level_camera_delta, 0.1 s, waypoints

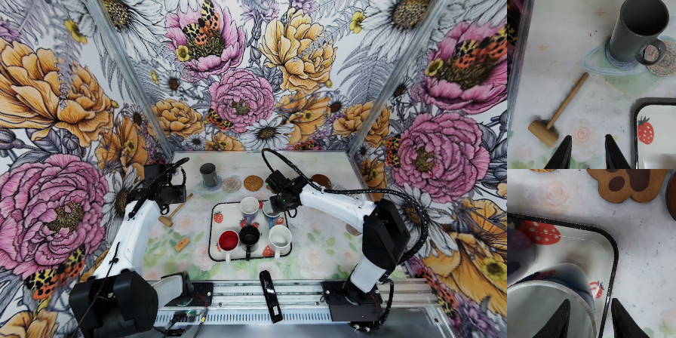R 118 696 375, -6 96 29, 97 -1 24, 41. L -303 614 386, -5 83 56, 100 0 9, 31. Camera 794, 0 76 65, 100 0 0

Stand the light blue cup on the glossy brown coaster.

R500500500500500500459 L500499500500499501501
